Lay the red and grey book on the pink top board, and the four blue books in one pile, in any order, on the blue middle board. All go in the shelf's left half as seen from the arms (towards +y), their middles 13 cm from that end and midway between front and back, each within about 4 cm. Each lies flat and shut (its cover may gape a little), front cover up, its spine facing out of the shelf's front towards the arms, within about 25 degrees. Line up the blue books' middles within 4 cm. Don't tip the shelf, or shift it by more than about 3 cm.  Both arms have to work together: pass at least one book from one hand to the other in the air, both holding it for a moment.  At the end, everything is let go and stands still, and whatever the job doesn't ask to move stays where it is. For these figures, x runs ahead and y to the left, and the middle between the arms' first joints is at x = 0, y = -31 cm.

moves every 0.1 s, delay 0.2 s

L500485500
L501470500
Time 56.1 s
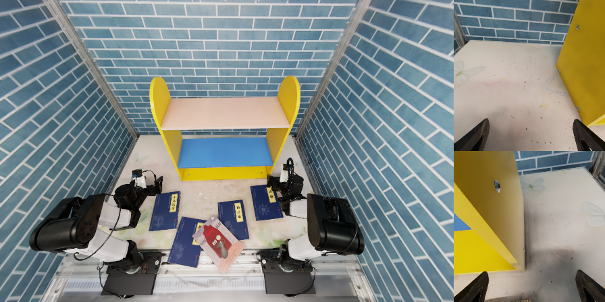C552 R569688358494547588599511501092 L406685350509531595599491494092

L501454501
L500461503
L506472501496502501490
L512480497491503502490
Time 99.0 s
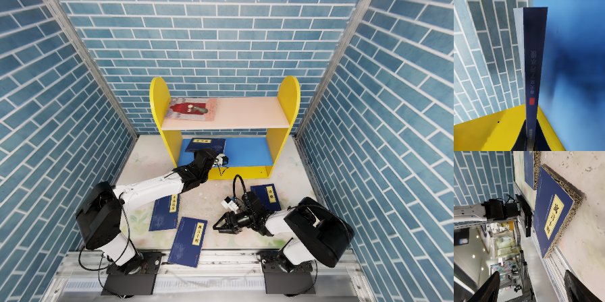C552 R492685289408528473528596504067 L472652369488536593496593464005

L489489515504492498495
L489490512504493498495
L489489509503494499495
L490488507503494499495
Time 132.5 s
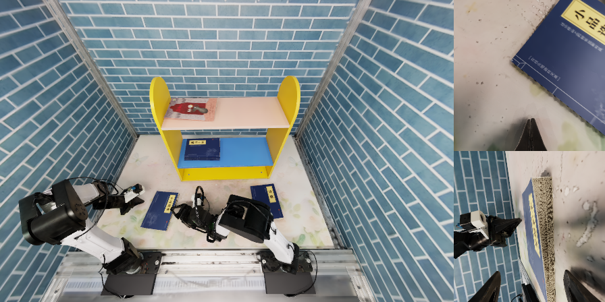C552 R441696311411531535529595489066 L394704325552579532552501414000

R483503510500503501500 L501505495
R478501510500503501500 L499504497
R479499509 L499502498
R483498507 L499502499
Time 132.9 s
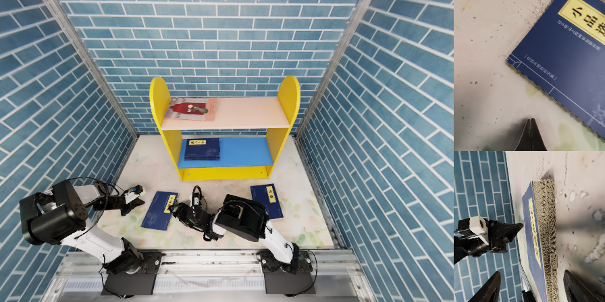C552 R437697313412529536527596489066 L395705324552579531552500414000

R487498505 L500501499
R487497505 L499501499
R487496505 L499501498
R487495506 L499501498
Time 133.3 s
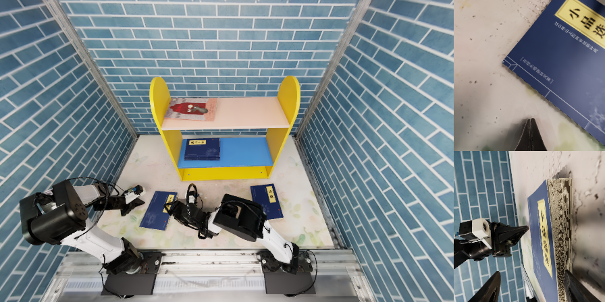C552 R432695314412529537527596489066 L394705324552579531552500414000

R486488506 L500501499
R485481506 L500501499
R481480507
R478479508499502502500 L499501499
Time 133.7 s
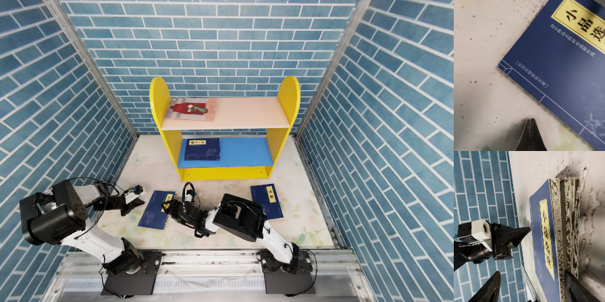C552 R429694315412531537529595489066 L394705324552579531552500415000

R474480510500502503500 L499501499
R473487510500502502500 L499501499
R482499506499502501485 L499501499
R491511503499502499485
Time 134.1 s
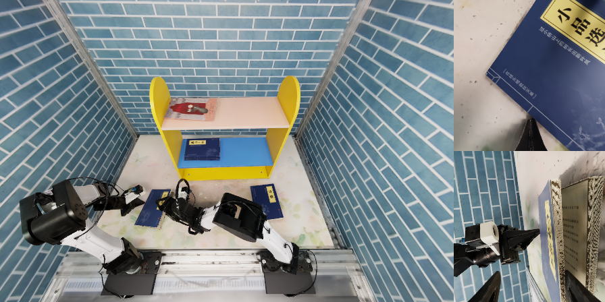C552 R423689317412529537527596489066 L394705324552579531552500415000

R498516500498502498474 L494492500499500501514
R499514500499502499482 L489484500499500501509
R499512500499502500474 L485475502500501500512
R499511500499502501482 L483467506
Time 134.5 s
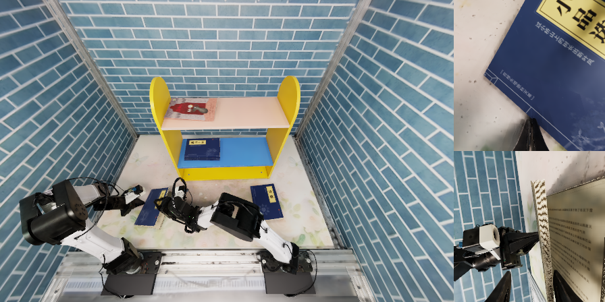C552 R420690318412530537528595489039 L394705323552580530552498415006

R499510500500502501473 L499460503508504499511
R499508500500503502482 L518457496511507499508
R499505500500502503495 L532454490513509498500
R499502501500502503500 L529465492511508496500
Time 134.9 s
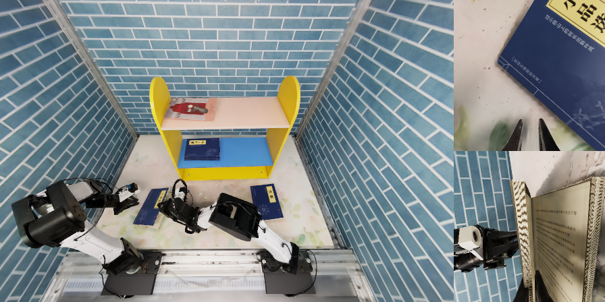C552 R420694318413532536530595488004 L389699323548583529552500415019

R498498501501502504500 L532467493511509495507
R498497502501502504500 L535467494512510494507
R498497502501502504499 L541460492515511494500
R498497502500502504499 L534464496514509494500
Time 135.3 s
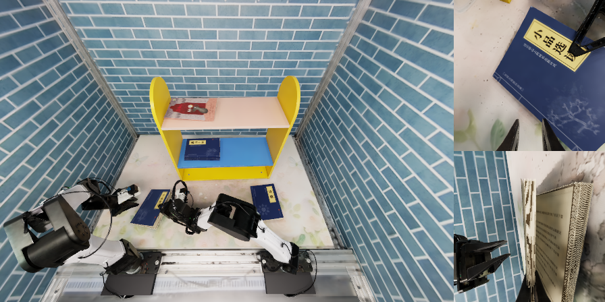C552 R421695317413533536530594488002 L395690319547583531546507411026

R498497502500502504499 L534464495514508493508
R499497501500502503499 L537464494513509492508
R499496501500502503499 L542460491514511493500
R499496501 L535465495513509492500
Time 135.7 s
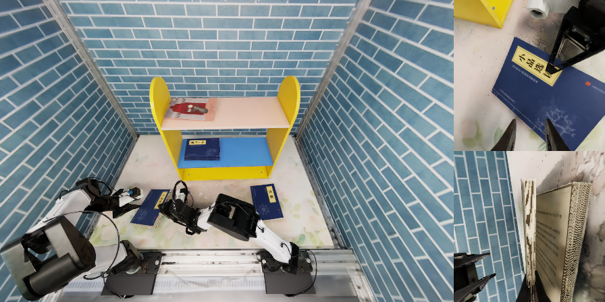C552 R421696317413532537529595488002 L402682315547581535538517409033

R499495501 L535465493512509492508
R500494500 L537465492512509492508
R500493500 L542459489514511493500
R500493500 L535464492512508492500
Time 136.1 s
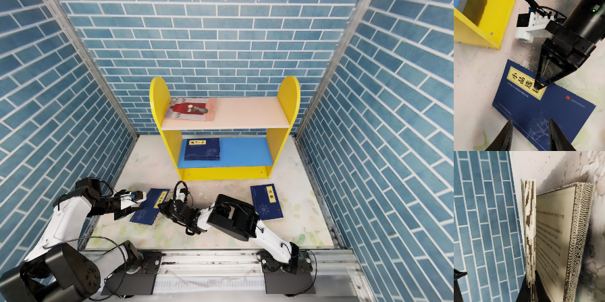C552 R420695318412530538527596487002 L410674312549579537530525408041

R506472499501497501499 L540459489513509491507
R512452498501494502499 L547451487514511492507
R517432498501491504499 L555440483518514493511
R516412498502489507499 L557431482520514494508
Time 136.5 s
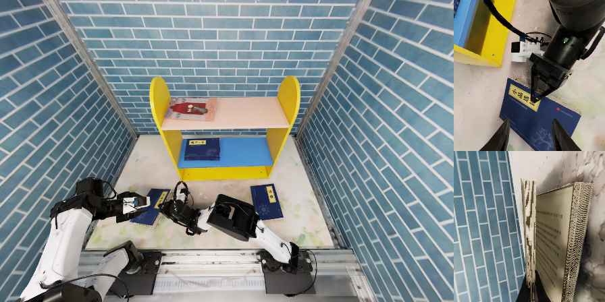C552 R421695317413531538528595487002 L420667308551576540520535408048

R511427501503491506499 L539447489514509493512
R523444497503489505499 L536452490512508493508
R535462491502486502499 L536453492514507495500
R540477490501486500499 L537453491517510496505
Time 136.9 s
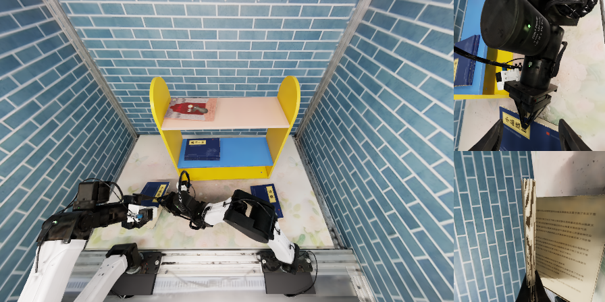C552 R426674318408523533521597489002 L435653301558569543505549413063

R533476493502489502499 L525457499517505495505
R522477493503490504499 L512468509513498495500
R516480492503491504499 L511472508512500495500
R514480493503492504499 L513472505512502494500
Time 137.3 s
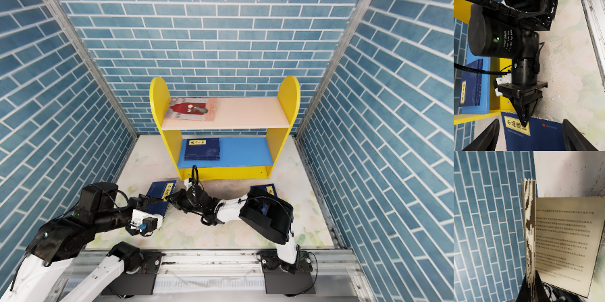C552 R437671317406524525522597489002 L444647296562567541494556418069

R512479494503493504499 L512472504512503493500
R512478496503494505499 L512472504512504493500
R511477497504495505499 L512473503511504493500
R511477497504495505499 L513473502511505493500
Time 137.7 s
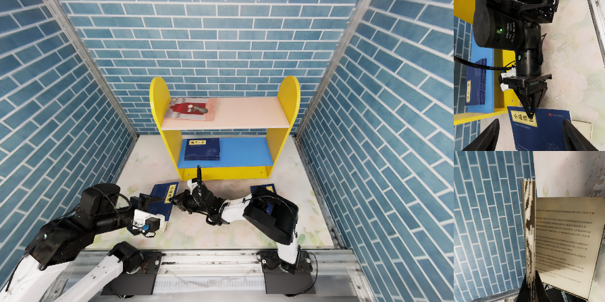C552 R441672315405524520522597490002 L445646297560567544493559420069

R510477497504495504499 L513473502510505492500
R507478498504496504499 L512474503510504492500
R505478498504496504499 L511475503509503492500
R503479498504497504499 L511476502508504492500
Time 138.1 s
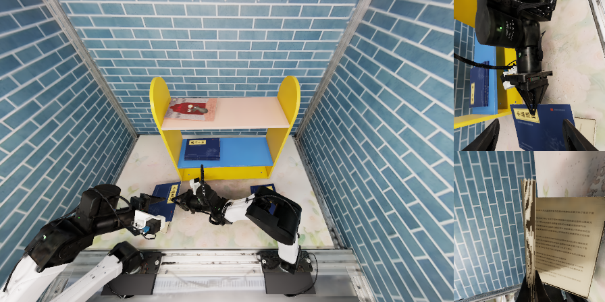C552 R443671315404523518521597490002 L446645297560566545491562422069

R503479498504497504499 L510477502507503492500
R503479498504497504499 L510477502507503492500
R503479498504497504499 L509479501506503493500
R502481499503498503499 L508481500505503494500
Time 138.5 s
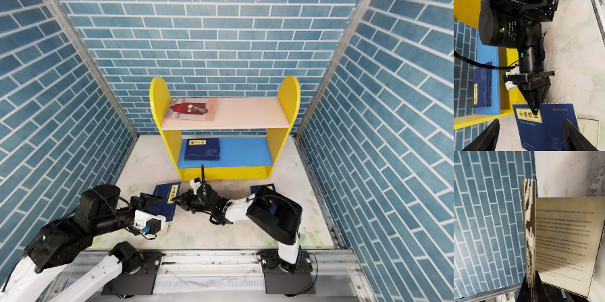C552 R444671315404522518521597490002 L447644297561564547492564423069

R501487500502499502499 L505486499504503495500
R500495500 L503491499502502497500
L501497499
R500502501
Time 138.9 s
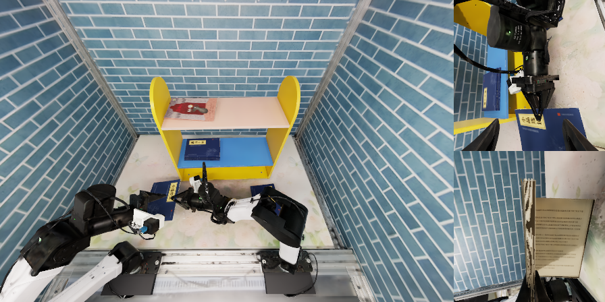C552 R444665315403518516517598494002 L449639297565558548494568427069

R500502501
R500502501
R500502501 L499502501
R500502501
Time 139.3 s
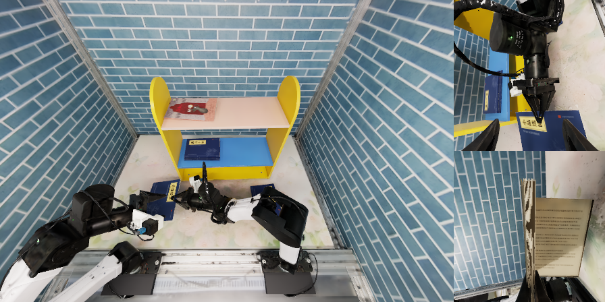C552 R444665315403518516517598494002 L449638297567557548494568427069

hold
hold
hold
hold
hold
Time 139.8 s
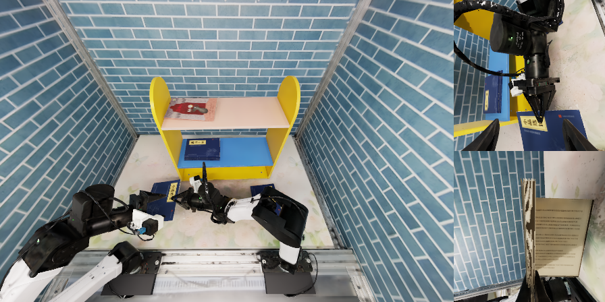C552 R445666315403519516518598493002 L449638297567557548493568427069

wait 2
R514499498501497502499 L500508500504503501500
R529499497501494503499 L502515500509507502500
R539499495501492504498 L503520500511510503500
R543494491502490506499 L505524499513512503500
R542492487503488507499 L506522500515513502500
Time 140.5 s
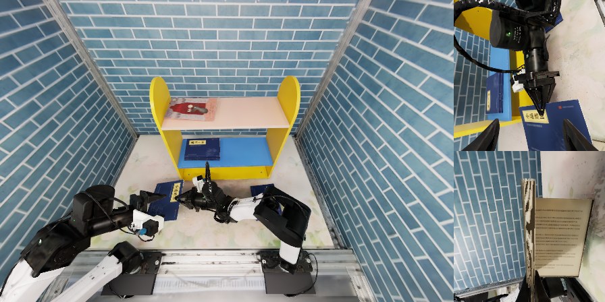C552 R450667316403520515519598492002 L449640297567557548490571430069

R540491484504487507499 L507521500516513501500
R540490484504487508498 L507520500516514501500
R541490484504486508499 L508519500516514501500
R540492483504486507499 L508519500516514502500
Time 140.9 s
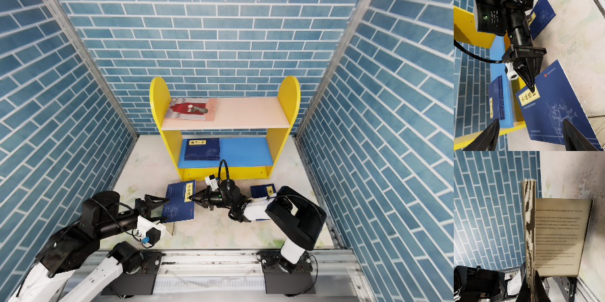C552 R464667316402516508515598492002 L449648297569553548481578441069

R541494482504486507499 L508520499516515502505
R542495481504485507499 L508520499517515502505
R541497481503485506499 L507520499516514501500
R527498482502488504499 L509523498518516502500
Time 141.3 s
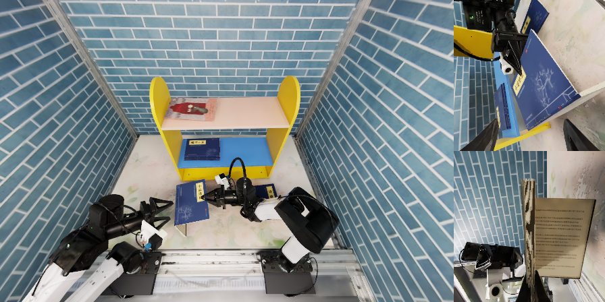C552 R478665315400509500509599494002 L450654298573549547472585455073

R513498482502490503499 L509526498520518502500
R503500484500493501499 L520526504516515499500
R501503488499495500499 L531522509513510496500
R501505491498497499498 L530511509509506495500
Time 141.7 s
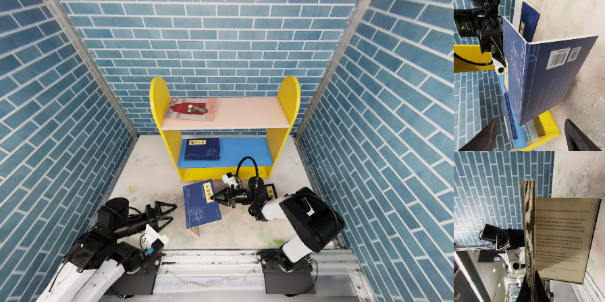C552 R486663314400504493504600499002 L452662299577545545465589472074

R501505492497498499499 L531508517507500493500
R501505494 L530506525507495491500
R500504496 L525507521505496492500
R500502498 L514501515504496493460
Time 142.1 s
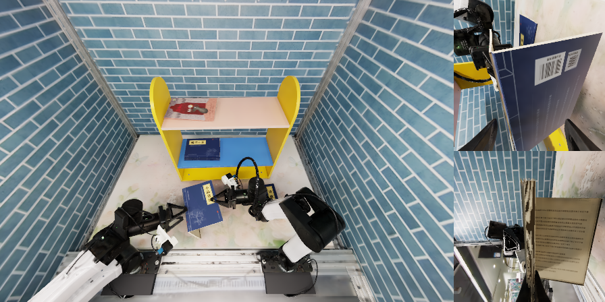C552 R486663312401504490504600499002 L461668300583540539464592482074

L505490511505495493460
L500496504502496496463
L498504501499496498484
L497509500497497500491
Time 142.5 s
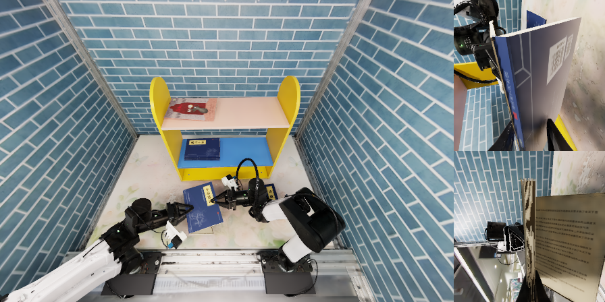C552 R486664311401505490505600497002 L467667304584533542469594487032

L497513499496497501500
L497513498496498501500
L497513498496498502500
R501500500501500500521 L498513499496498502480
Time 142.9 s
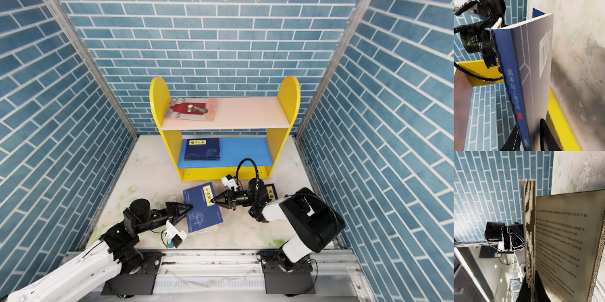C552 R486664311401505490505600497002 L467665305585530543472595488020

R502500500501500500521 L498512499496499503480
R509499502501500500514 L498512499497499504490
R516497502 L496518498495499507495
R530497502 L495516498495499507495
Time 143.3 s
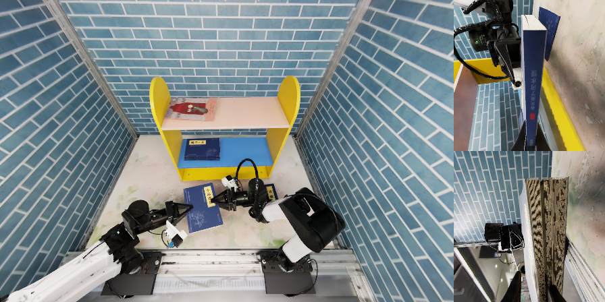C552 R487665311401505489506600496022 L468663305586526544476596490005

R542498504 L494515499495499507495
R539497504 L493516499495499508496
R522494484502500497500 L494515498495500507496
R509499465499500492500
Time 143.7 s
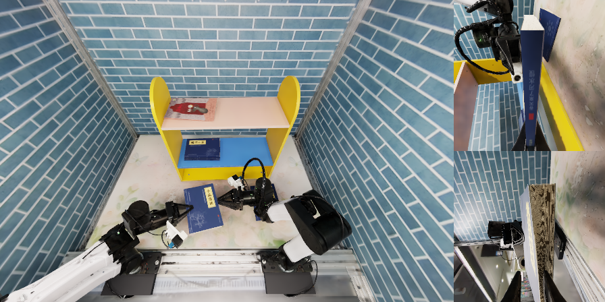C552 R495664313401504490504600497022 L467665304585529544474596486004

R504504453496501488500 L502489501505502498496
R503514467492502488500 L504484502507502497496
R503524472488506484494 L504482503507502497496
R504530472485508481494 L504482502507503496496
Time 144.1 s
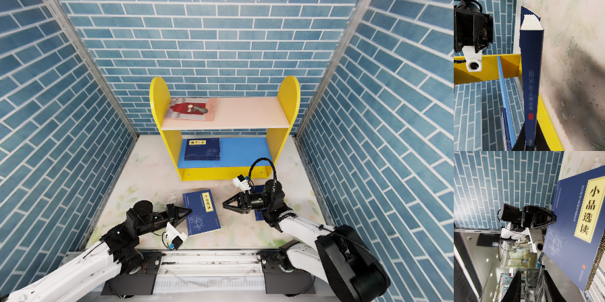C552 R499654302401504488503599511022 L465672304582539543468592478005

R505524462487508480500 L505483502506502496496
R506524472489508483500 L505483502505502496496
R512531476487510478500 L505472505504495497496
R518532477488511473500 L505461509503489498496
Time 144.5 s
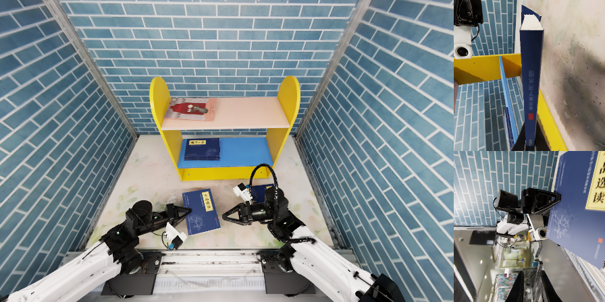C552 R499651290401511489510599511016 L465671304582537544468593481005

R520528476490510473500 L503460510502485499496
R531525487493509473494 L500467519499479500496
R541535501493510471494 L496478527496475502496
R541541506491509472500 L495487528494476503496
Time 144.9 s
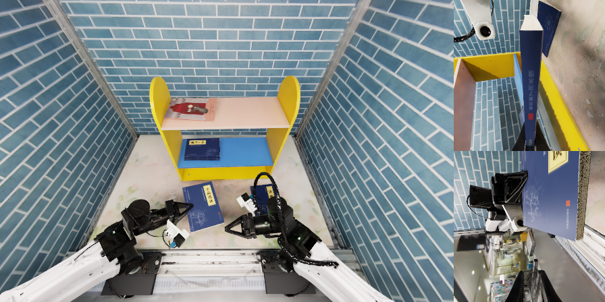C552 R503653281403525493524597507015 L469658305581530550473595487005

R542539505492505475500 L495487531495476503496
R540536503492500479500 L495485531497476502496
R541531506492498481500 L497482533498476501496
R529522496493494487500 L496484525499481499496
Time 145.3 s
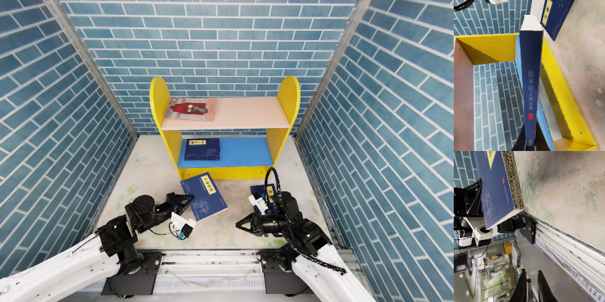C552 R514660288411545507546589500011 L470652312570534563473594480005

R526517493495492490500 L496485527499481499496
R527515495496492491500 L497485530499481499496
R533515504495496490500 L501482535499479499496
R525512499494495491500 L499484527500483498496
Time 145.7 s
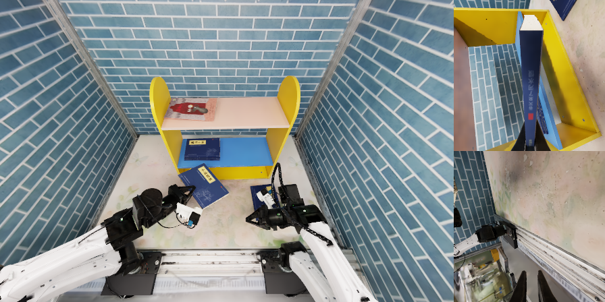C552 R524668294419558507558581496011 L470648320558535573475593475005

R525514497494495490500 L497485527501482498496
R527513500494496489500 L497486529501481498496
R533516506492498488500 L499484536501479498496
R525513500491497491500 L497486528501483498496
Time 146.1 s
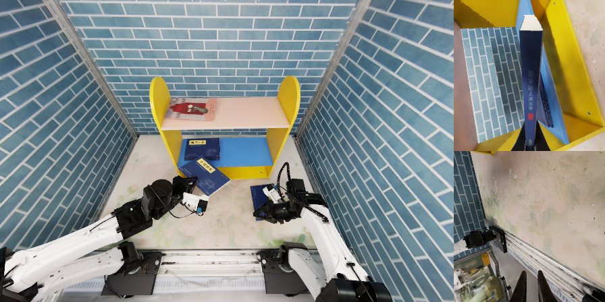C552 R533671301424565509565576497011 L471645329547536581477593471005

R525514499491497491500 L495487529502482497496
R527513501492498490500 L493488531502481497496
R533515507491500489500 L494488539502478498496
R525513502491499492500 L493490531502481498496
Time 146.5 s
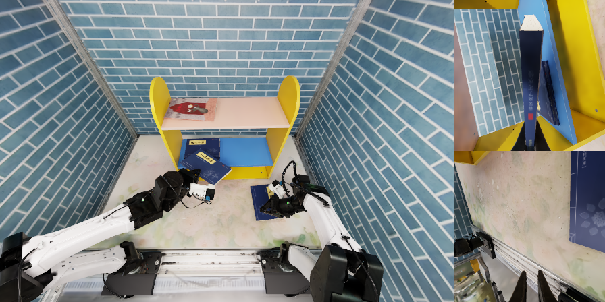C552 R541676307431572509572569495011 L473642337536537586480593469005

R525513502491499492495 L491490531503481498496
R527514503491499491500 L489492532503480498496
R532516508490500490500 L490493539503478498496
R525513502491500492500 L490494530502481498496
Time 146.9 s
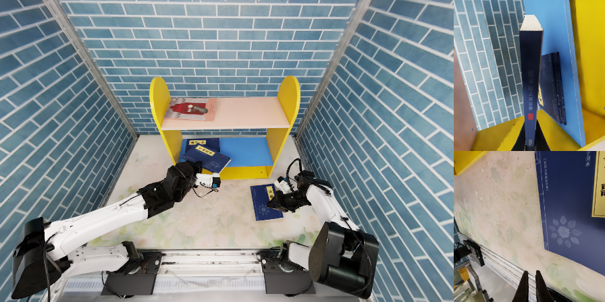C552 R550680314439579510578562493004 L474641346523537590483593467005

R525514501490500492500 L489496530502481498496
R527515502490500492500 L488496531503480498496
R530516506490501491500 L488499536502478499496
R524514501490500493500 L487503528501481500496
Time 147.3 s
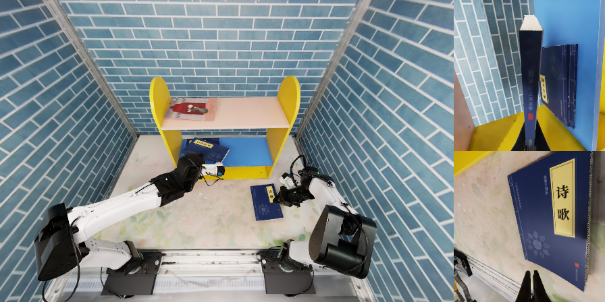C552 R559684321448584511584553491002 L474640356511535593489593466005

R520512497490500494496 L486503523501483500496
R517511495490500495500 L485503518501484500496
R516511494489500496500 L487502518501485501496
R513510493489500497500 L487503516500486501496
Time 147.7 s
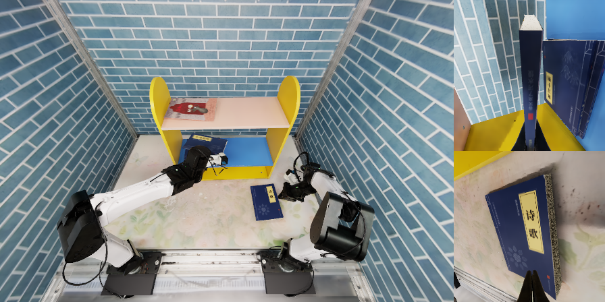C552 R567688327456589512588546490000 L474641365499534594494594466005

R511509491489500498500 L487505513500487502496
R508508488490500499500 L487504510499488502496
R507507487489500499500 L487504508499489502496
R505507486489500500500 L488504507499490502496
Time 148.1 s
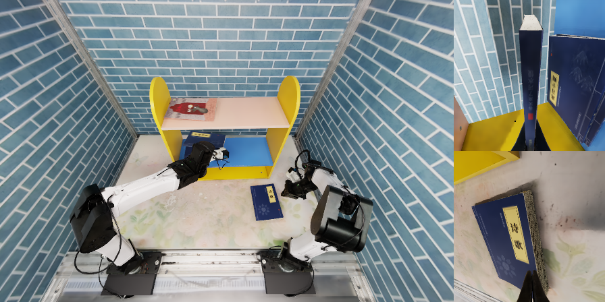C552 R572690331461591513591541489000 L473641371492533594498594467005

R505507487489500500500 L488505507500490502496
R505507486489500500500 L488506507500490502496
R503506484489500501500 L488505505499491503496
R501505483489500501500 L489504503499492502496
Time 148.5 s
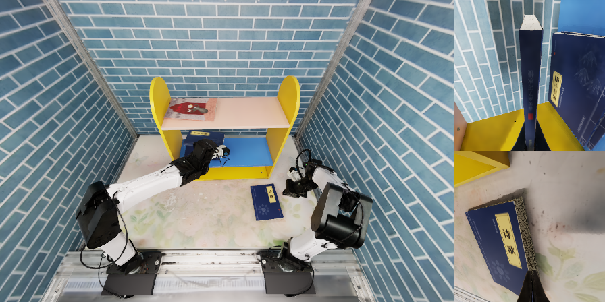C552 R574691333463592513592538488000 L473641373488533594499594467005

R499504482489500502500 L489502501500492502496
R498504481489500502500 L489502500500493502496
R497504481489500503500 L489504500500493503496
R497504481489500503500 L490504500499493503496
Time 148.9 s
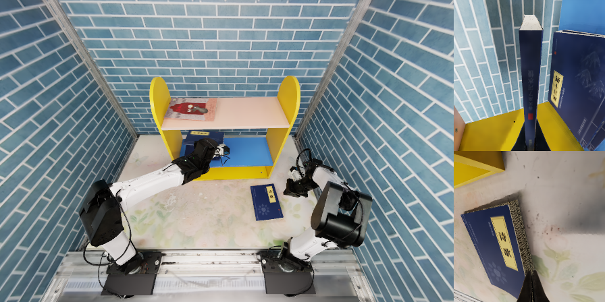C552 R576691333465593513592537488000 L472641374486533593500594467005

R496503481490499503500 L491504500499494502496
R495501482491499503500 L493502500499496501496
R495500485493499503500 L495501499
R495499489495500502500 L497500500
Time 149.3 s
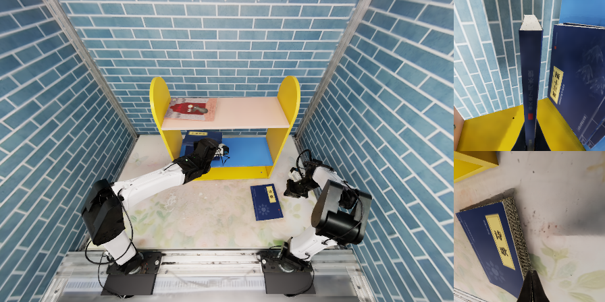C552 R576692332464593509592537486000 L471642374482533593500594466005

R497500493497500502500
R498500496
R499500498
hold
